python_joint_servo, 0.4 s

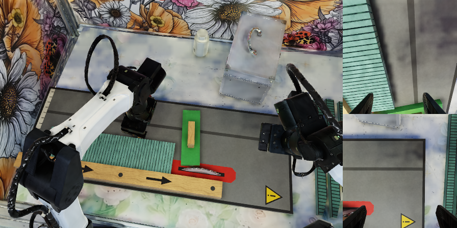R joints 27 68 64 -65 13 30, 245 -225 198, 41 -4 -91, -11 -99 0, 92. L joints -27 105 86 -69 -1 -103, 312 149 121, 5 1 -100, 97 -25 5, 65. Camera -37 37 896, 45 3 -89, 3 -100 -2
right.servo_j([0.463, 1.193, 1.124, -1.137, 0.220, 0.528])
right.gripper.move(0.092)
left.servo_j([-0.463, 1.839, 1.509, -1.209, -0.026, -1.790])
left.gripper.move(0.065)

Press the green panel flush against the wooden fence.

right.gripper.move(0.093)
left.servo_j([-0.397, 1.751, 1.515, -1.298, -0.098, -1.369])
left.gripper.move(0.093)
